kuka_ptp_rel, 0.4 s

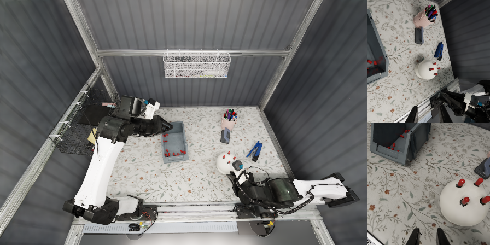R joints 92 34 40 -62 48 45, 115 -156 190, 71 41 -57, 52 -85 4, 19. L joints -18 75 103 -73 35 -29, 249 126 386, 37 -72 -58, -22 -68 70, 26. Camera -139 62 887, 64 0 -77, -2 -100 -1

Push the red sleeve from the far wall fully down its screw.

END
